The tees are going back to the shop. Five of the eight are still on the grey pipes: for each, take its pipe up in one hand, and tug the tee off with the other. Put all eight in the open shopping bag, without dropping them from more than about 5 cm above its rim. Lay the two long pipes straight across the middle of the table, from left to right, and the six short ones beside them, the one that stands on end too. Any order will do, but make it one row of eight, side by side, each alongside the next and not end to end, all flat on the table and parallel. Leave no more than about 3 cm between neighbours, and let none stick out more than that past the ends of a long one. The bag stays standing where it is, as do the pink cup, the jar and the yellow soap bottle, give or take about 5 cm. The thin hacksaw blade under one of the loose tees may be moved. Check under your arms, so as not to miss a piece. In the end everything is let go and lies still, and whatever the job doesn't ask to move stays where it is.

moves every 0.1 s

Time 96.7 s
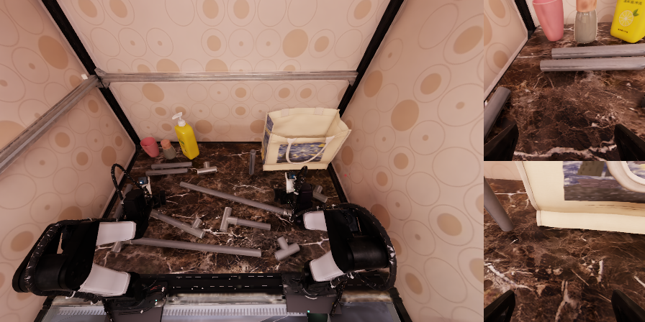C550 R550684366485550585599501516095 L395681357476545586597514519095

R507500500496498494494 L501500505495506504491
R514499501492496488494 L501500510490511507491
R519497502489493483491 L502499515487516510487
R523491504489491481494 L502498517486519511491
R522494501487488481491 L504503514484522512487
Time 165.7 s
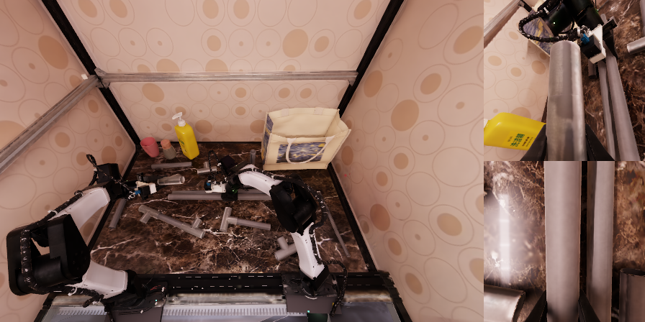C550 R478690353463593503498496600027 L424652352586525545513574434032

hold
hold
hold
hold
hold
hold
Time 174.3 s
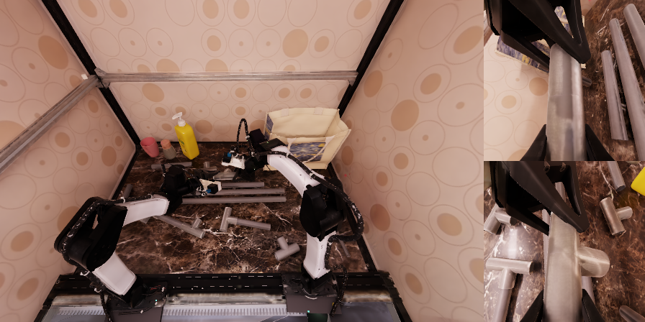C550 R491657361437578505507499600032 L475660364580525555510584447032

R499506501500501498469
R499506501500501498469
R499506501500501498469
R499506501 L501500499500501500533
R499505501 L501500499500501500533
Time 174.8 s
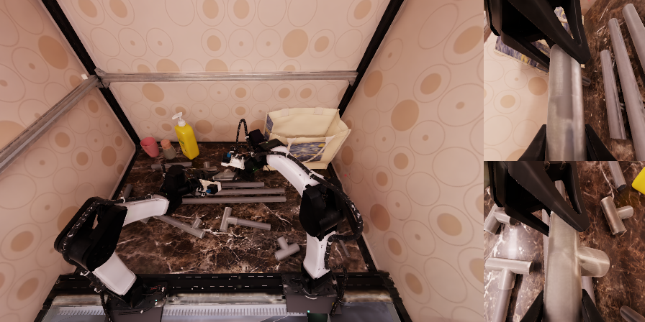C550 R490658361438579505507499600032 L475660364580525554510584447048

R500504501 L502499499501501500529
hold
R501496499
R500495499
R500495499
R499495499 L492497496
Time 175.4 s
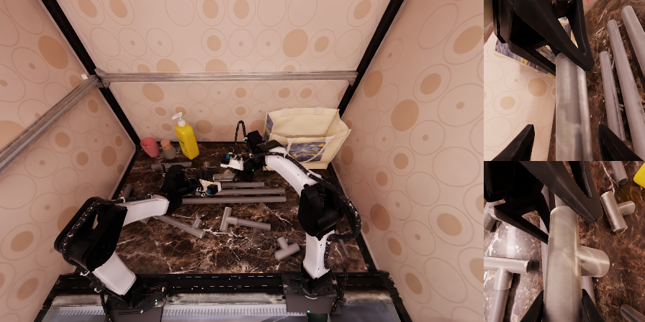C550 R490660361440580506508499600032 L476660364580525554510584447063

R499495498 L485495492
R499496498 L484495490
R499495498 L484496492
R499496498 L484501494
R499496499 L484504494
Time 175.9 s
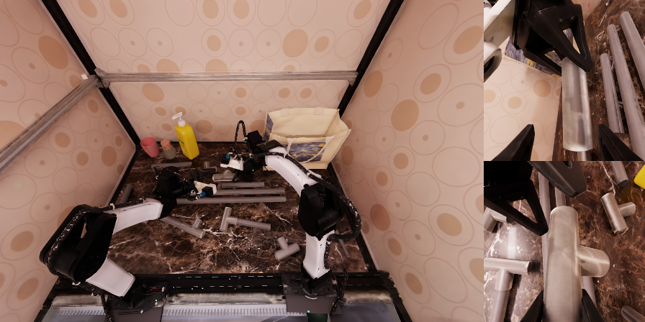C550 R490660361439579505508500600032 L472656360581523554510585449063

R500497499 L486505494
R500497499 L488503495
R500497499 L489504495
R500497500 L488504495
R500497500 L488505495
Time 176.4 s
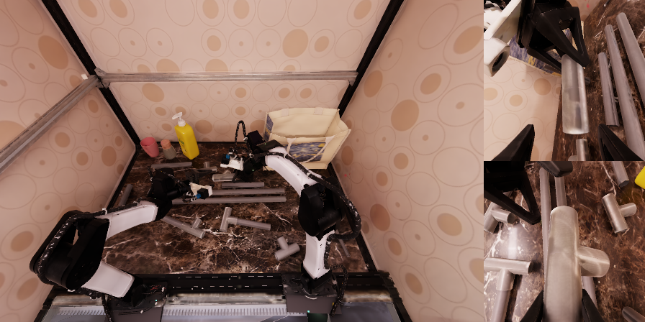C550 R490660360439579504507500600032 L468655357581523554510586449063

R500497500 L491505497
R500497500 L494505499
R500497501 L495506500
R500497501 L495507500
R500497501 L495507501
R500497501 L495506501
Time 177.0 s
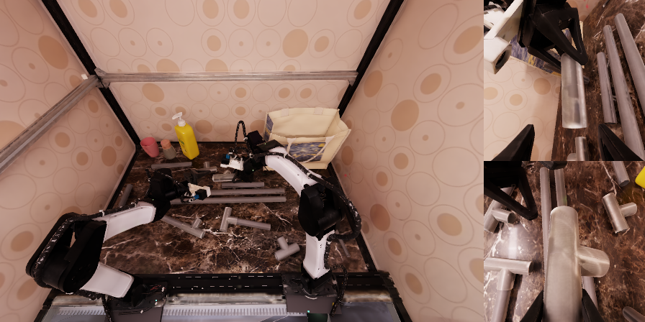C550 R490660360439579504507500600032 L467655357581523554510585449063

R500498501 L496505501
R500498501 L498504500
L499503500
L500502500
hold
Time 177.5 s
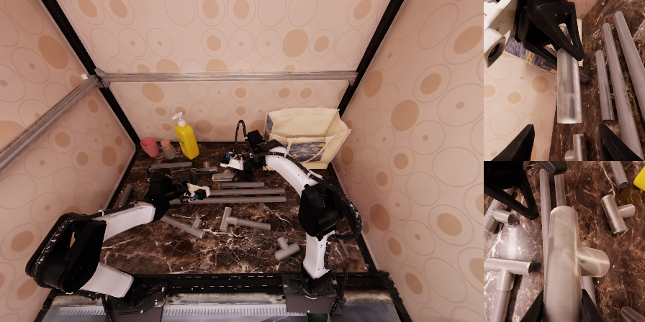C550 R490659361439579505507499600032 L466656357581524554510585447063

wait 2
R505490499503500501490
R510480498505501502490
R517469497508502503490
R522465496508503503490
R525469495507503503490 L508505495494501502500
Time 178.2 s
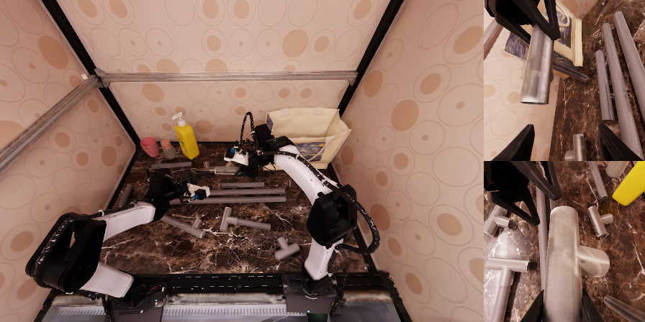C550 R493648361436576514510491599032 L466656357581524554510585447063

R526475495505504503490 L516510489488501504500
R527480496503505503490 L524513484482501507500
R527481497503505503490 L530511481479501508500
R528481499503506503490 L531510481478499510500
R529481500503507504490 L529512480477497511500
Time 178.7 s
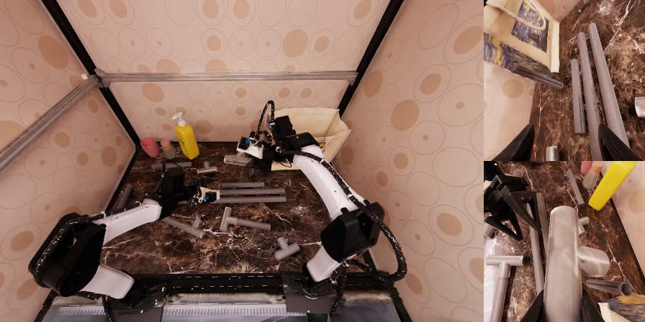C550 R506632361433569528520480596032 L477662350580542542500571430063

R531482501502509505490 L528516479476496513500
R532483502502510505490 L527520479476496515500
R533486504502511506490 L526524479476495517500
R533488505502511506490 L525529478475495519500
R534490508503512507490 L524531476476494521500
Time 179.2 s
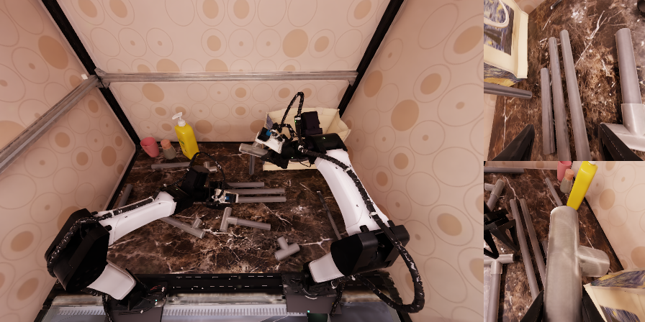C550 R520621362434562543535475590032 L490667341571564528489550414063

R534488511504512508490 L524529476477494521500
R535488513506512508490 L523527476479494522500
R535487515507512509490 L523527475480494523500
R535489517507512509490 L522527475482494524500
R535489519507511510490 L521527474483494525500
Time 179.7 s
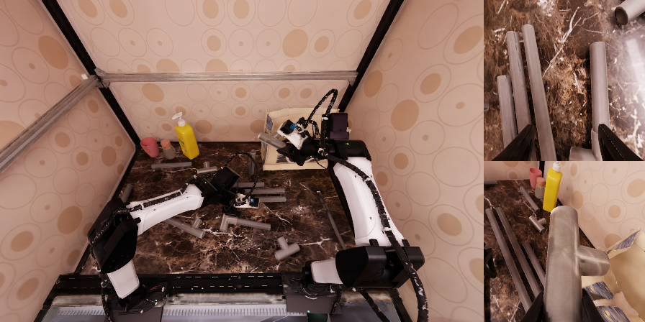C550 R535614365438552559553473580032 L504674333554584512482526405063

R536491523507511510490 L519527473485494526500
R536492525507511510490 L518526473486494527500
R535494529506511510490 L507520479490494521500
R533495531505511510490 L496515486493495515500
R531500537502511510490 L486510491496495511500
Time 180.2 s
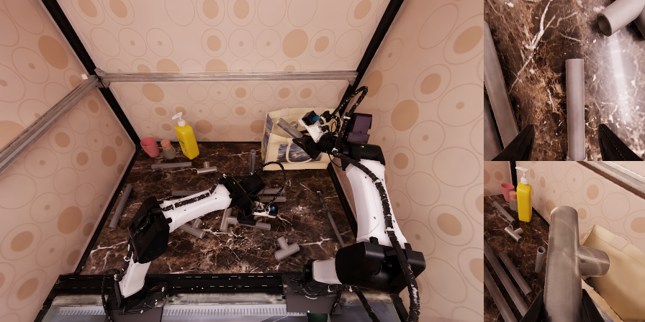C550 R550609372443539572568473568032 L513681325534594502480509402063

R531508543499512510490 L489505498498496507500
R529514548495512510490 L494504500499497505500
R527512550494513509490 L497503501500498503500
R525511551493514507490 L499502502
R523514551491515506490 L500503501
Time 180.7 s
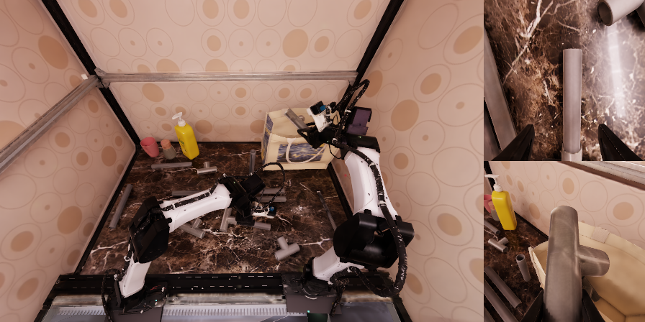C550 R558611387448538576578486561032 L511681325530595502482507402063

R520520548488515505490 L500503500
R516524543487514504490
R512527536486512503490
R508525525489509502490
R508524521489508502490
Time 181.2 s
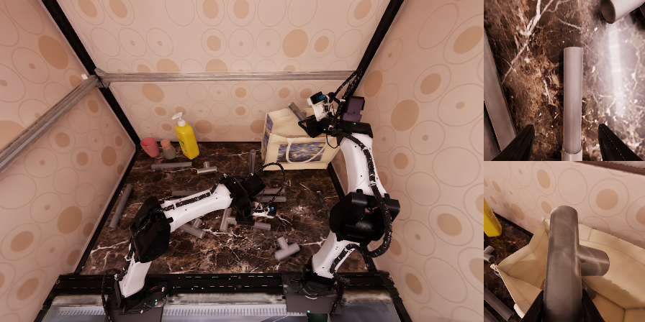C550 R561613399455544578585495552032 L510682325529596502483507402063

R507524519489508501490
R507522522490507501490
R506525520490506501490
R506527518491506501490
R506527517491506501490
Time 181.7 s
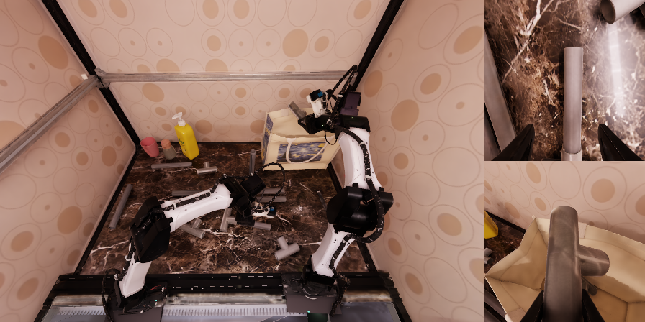C550 R562615403458549576588500548032 L510682325529596502483507402063

R505524518492506500490
R505522519492505500490
R505522516493504500490
R505522512494504500490
R505523510495503500490
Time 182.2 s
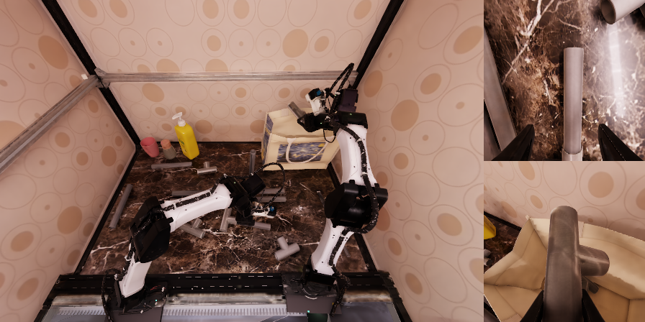C550 R562616406459552575589503546032 L511682325530595502483507402063

R504521510496503499490
R504520510496503499490
R504520510496503499490
R504519509497502500490
R503514507
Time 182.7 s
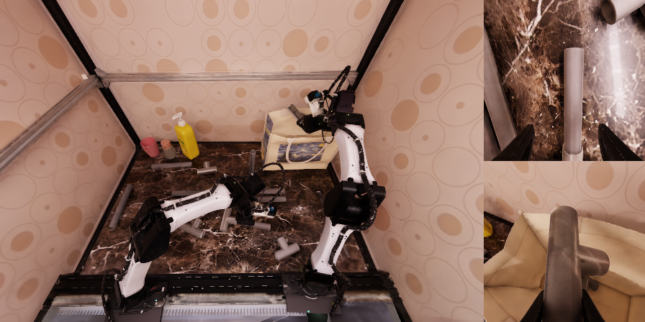C550 R563619407461554574590504544032 L511682325530595502483508402063

R502507504
R501500503
R501498502
hold
hold
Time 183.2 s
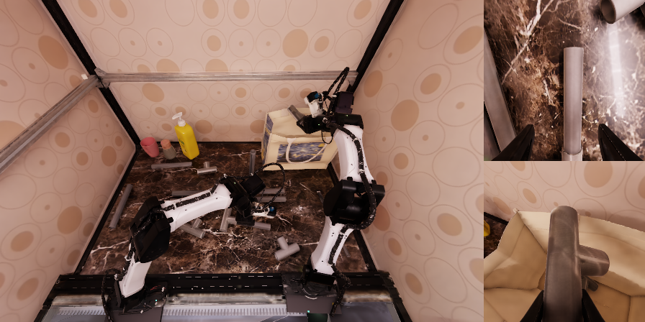C550 R563621408462555575590503544032 L510682325530595502483507402063

hold
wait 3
L500507500498500502500
L499516499497499504500
L498526498495499506500
L497530498495499507500
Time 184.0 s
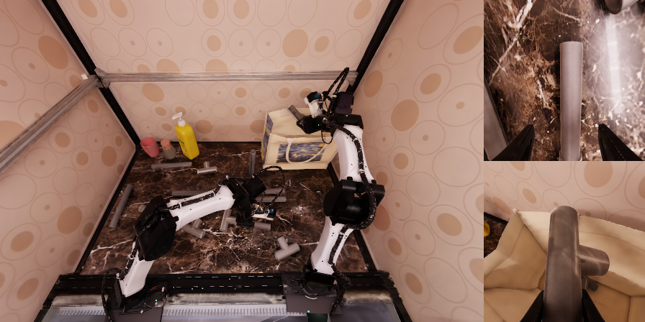C550 R563621408462555575590503544032 L510688325526597499483504402063

L497526498495499506500
L498521498496499504500
L499513499498499503500
L500509499498500502500
L500507499
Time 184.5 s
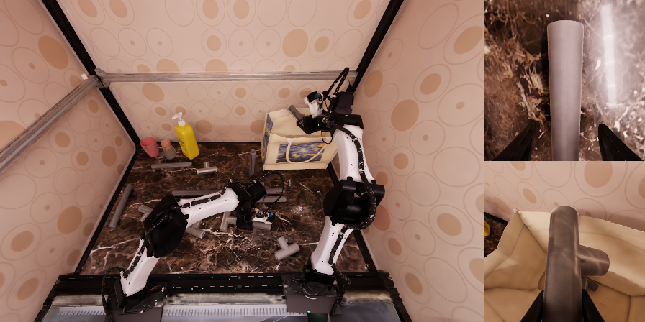C550 R563621408462555574590504544032 L508696324520598495482499402063

L500506500
L501504500
L501502500
L501502500499499501460
L500502500499499501460
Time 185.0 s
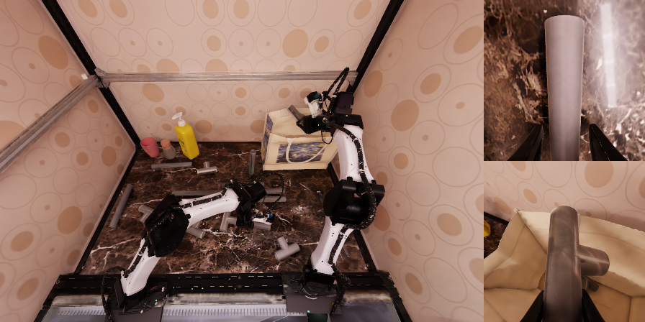C550 R563621408461554574590504544032 L508697323520598495482498402036

L500502500499499501460
L501500501499499500473
L502500501500500500474
L501500500500500500474
hold
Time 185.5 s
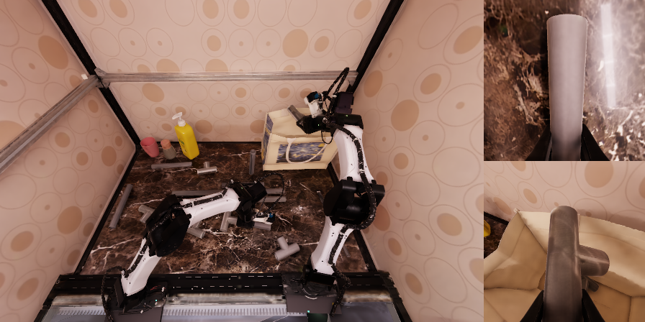C550 R563621408461554574590504544032 L509697324519598494483498402026

L501496501
L502491501501500498490
R499500500499500500535 L503483502502500496490
R500500500499500500535 L504476502503500495490
R500500500500500500530 L505465503505500493490
L506453505507500491490
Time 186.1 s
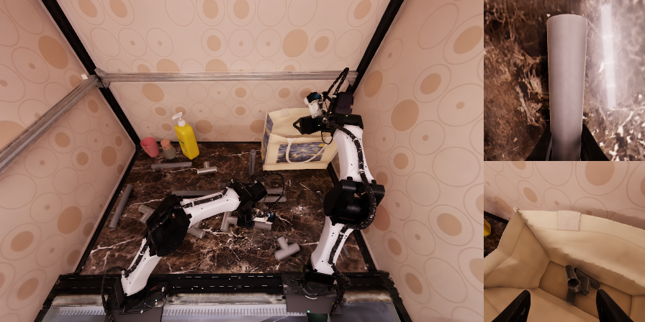C550 R563621408461555574590504544066 L509696324520598495483498402026

R500492493501503501500 L505447505507497491490
R499485485502506502500 L503445505506493492490
R496479472503509505500 L496454505504486495490
R494467463507513506500 L490462506503479497490
R491458459511514507500 L484468506503475499490
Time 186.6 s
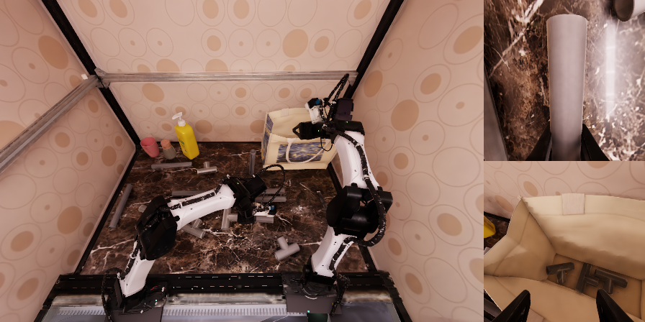C550 R562624401463557573592511538066 L510686325526597500493501400026

R491455461513515508500 L480471507503472500490
R492461464513515509500 L478473508502471500490
R494468466511516510500 L477475509502470500490
R493475466510515511500 L476476510503470500490
R491477466510514512500 L475476510503470500490
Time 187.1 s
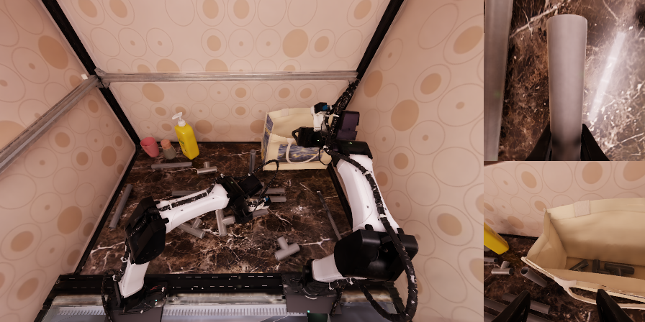C550 R557614384468547583595519526066 L504682326522597506525500403026

R488482466510513513500 L476475510503470500490
R485486466511512513500 L476475510503469499490
R483491468510511514500 L475476510503469499490
R483494470510510515500 L474477509503469500490
R484495473510510516500 L474477510503469500490
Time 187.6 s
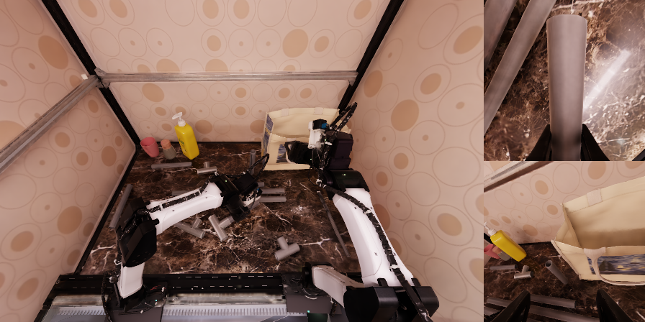C550 R546616367468536588592535519066 L498678328517598512559499419026

R484498474510509516500 L474478509503470500490
R483499475509509517500 L472478509503470500490
R483499475509508517500 L471478509504469500490
R483500476508507518500 L471477509504469500490
R484501477508507519500 L472478508504469500490
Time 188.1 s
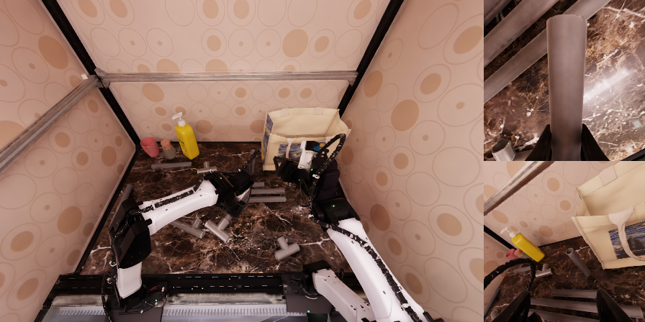C550 R535622354464528589584551518066 L491675330511598516583499445026

R484503478507507520500 L472478508503470500490
R484504478506506520500 L471478508503470501490
R485505479506506520500 L471477508504469501490
R485504480505506521500 L471475508504469500490
R485505480504505522500 L473473509505470499490
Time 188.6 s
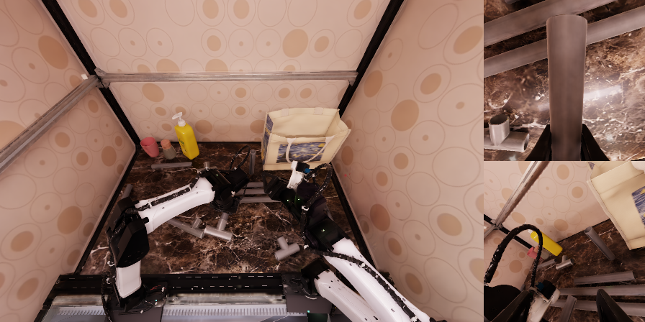C550 R523631343457520588571568520066 L484675331503599516597501477026

R485505481503505522500 L473471510506470499490
R486506481502505522500 L474471511506470499490
R486506482502505523500 L474472510506470500490
R486507482501504523500 L473473509506470500490
R486507483500504523500 L472474508505470500490
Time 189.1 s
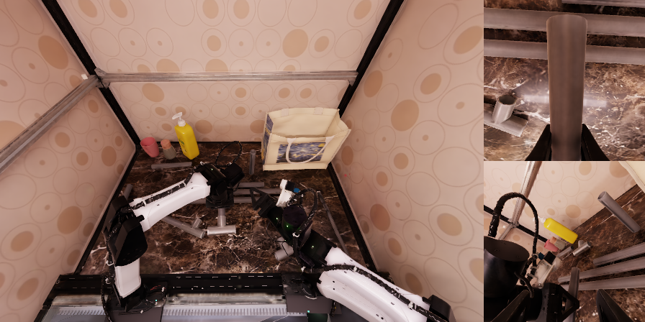C550 R512640332449515585555581519066 L478671334498599516599500512026

R486506483499504524500 L471475507505470500490
R485507483498504524500 L471474507505470500490
R485508484497504524500 L471474507505470501490
R485510485496504524500 L471473506506470501490
R485508485495504525500 L470475506505470501490
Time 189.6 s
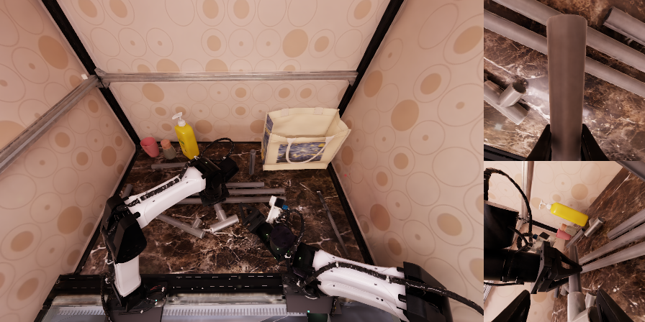C550 R502649323442511581538591515066 L472668336493599515590500543026

R485506485495504526500 L469477505505470502490
R487502487495504526500 L470477504504472502490
R491499490496504524500 L473478503505475502490
R495492493497505524500 L475481502504479503490
R500488497499505519500 L479484500504485503490
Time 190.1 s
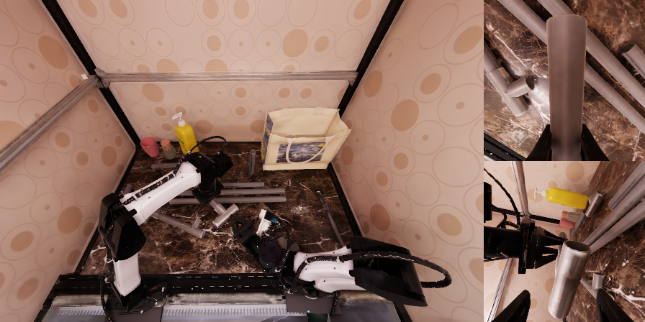C550 R492659315438510578523597506066 L466666338490599512572499569026

R501489498499505517500 L483484500504491503490
R502491498499505514500 L486485500504495503490
R501497497498504512500 L487485500504498503490
R502498497498503510500 L487485501504498503490
R503497499498504509500 L487486501504499503490
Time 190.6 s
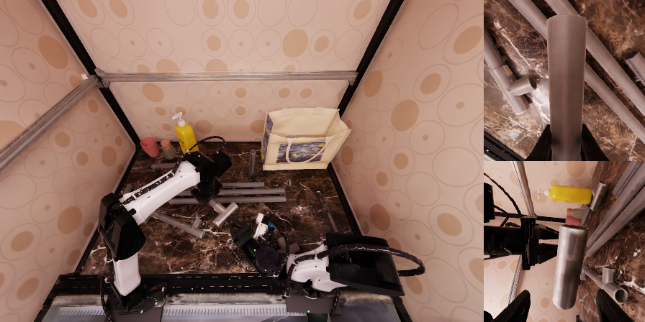C550 R489659313437505578511599503066 L465665338488599511567500574026

R503497498498503508500 L489486501504499503490
R503499498498503507500 L492488500503500502490
R502500498498503507500 L496492500
R504499500499504506500 L498498500
R505496501500504505500
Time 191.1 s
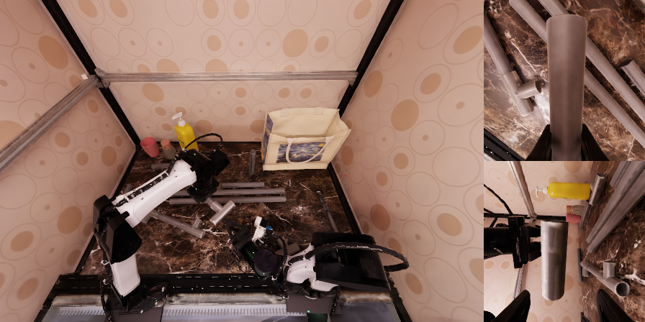C550 R487661311436504577506600500066 L462661338485598515567499575026

R507493503501504505500 L501502500
R507494503501504504500 L501502500
R507496503500503503500 L501502500
R507497503500503502500 L501502500
R506498502500503501500 L501502500
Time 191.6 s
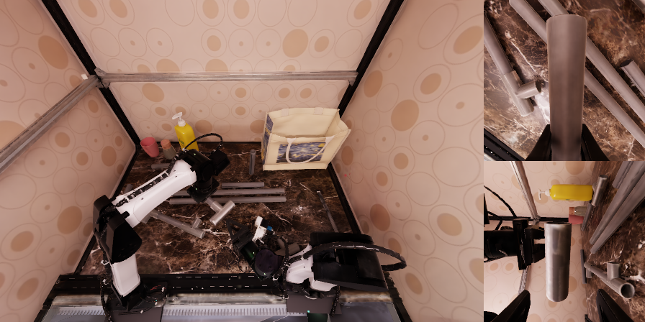C550 R488660311437502578503600500066 L462661338485598515567499575026

R505497501 L501502500
R503497501 L501502500
R502498500 L501502500
L501502500
L501502500
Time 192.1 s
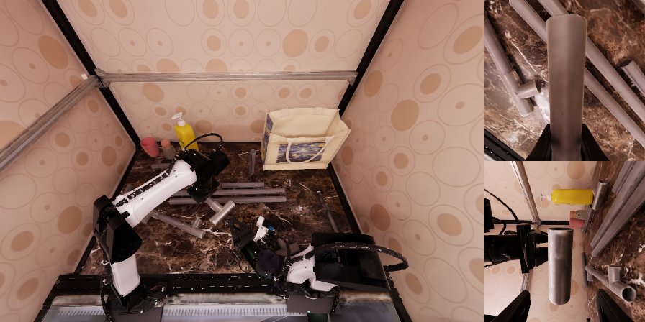C550 R489659312439501579502600500066 L462661338485598515567499575026

L501502500
L501502500
R492499505
R486498511499498500500
R479497519
R474500524497497499500
R475505521497497498500
R478507517498497497500
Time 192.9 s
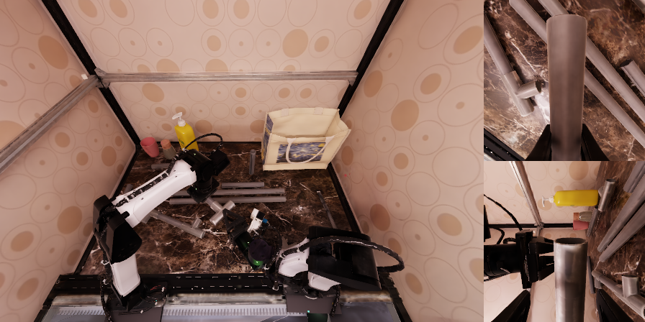C550 R484657319440500580499600499066 L462661338485598515567499574026

R482509512498498497500
R485508510499499497500
R488505508
R491504508
R493504506499499498460
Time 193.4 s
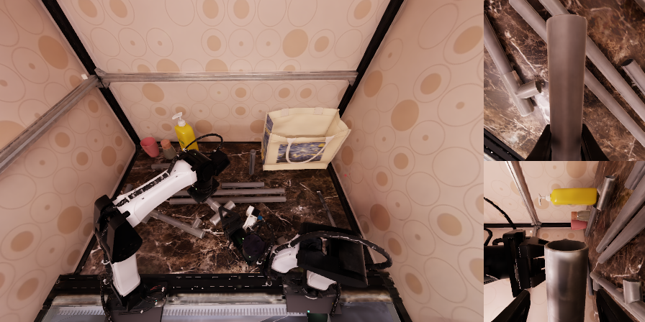C550 R480658322440501580500600498066 L462661338485598514567499574026

R494504504499499498460
R494505503499498498460
R494502503500499499469
R494502503500499499469
R495502502500499499469
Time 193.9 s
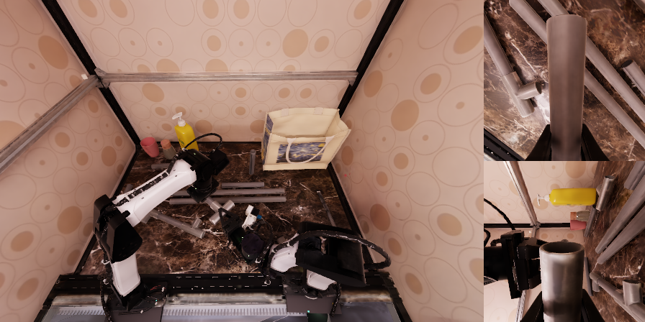C550 R480658323440502580501600498032 L462661339485598514567499575026

R498503501 L496499503501499500490
R500504500 L491498507502499501490
R503506499 L482496516503498503490
R505508498499500498490 L475495522505498504490
R507509497 L468493528506498505490
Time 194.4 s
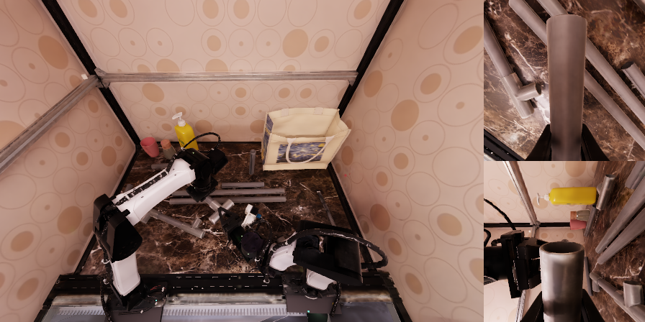C550 R479659324439502580501600498032 L461662339487598513566499575026

R509510497 L463491532508498507490
R510510496 L458490535509497509490
R510510495 L458490535510497510490
R511510495 L455488538512497512490
R512511494499502498490 L452488540513497514490
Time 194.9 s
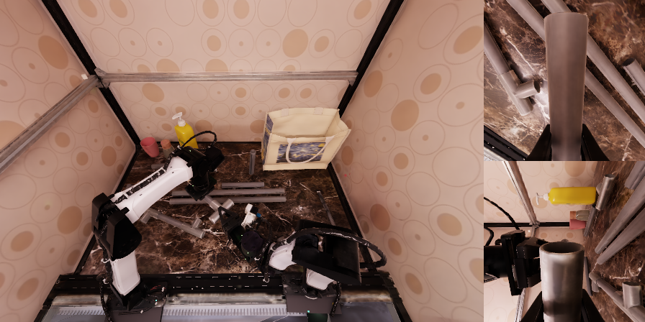C550 R479659324439502579501600498032 L461662340492599510566498575026

R513511494499502497490 L450487542514496515490
R513511494499502497490 L448487544515496516490
R514512494499502497490 L445486545515496517490
R513512493499502497490 L445486545516496517490
R514512493499502497490 L442486546516495518490
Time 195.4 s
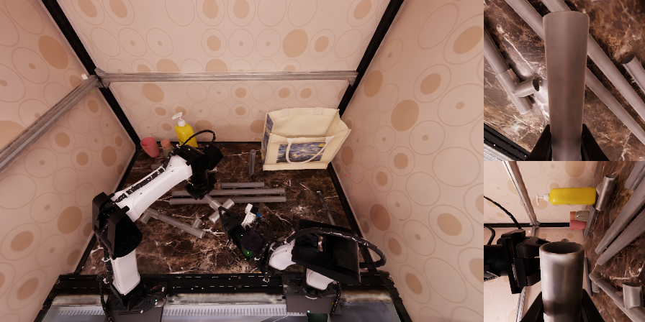C550 R479659324439502579501600498032 L461662340494600508567498574026

R514512493499502497490 L442486545517495519490
R514512493499502497490 L442486545517495520490
R514512493499502497490 L441486545517494520490
R514512493499502497490 L442486544517494520490
R514512493499502497490 L441486544517494520490
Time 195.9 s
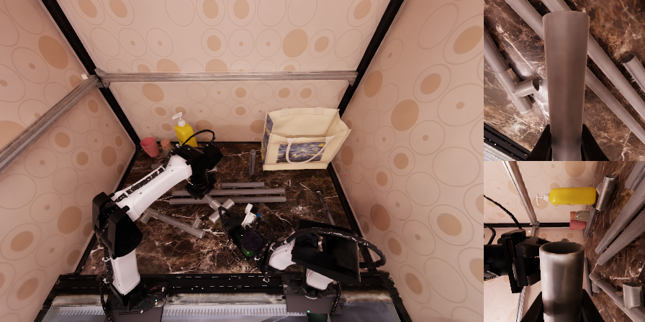C550 R479659324439502579501600498032 L461662340494600507567498574026

R514512493499502497490 L441486544517494520490
R514513493499502497490 L441486544517494520490
R514512493499502497490 L442486545517494520490
R514512493499502497490 L442486545517494520490
R514512493499502497490 L442486545517494520490
R514512493499502497490 L442486544517494520490
R514512493499502497490 L442486544518494519490
R514512493499502497490 L441486544518494519490
R500500500500500500490 L500500500500500500490
hold
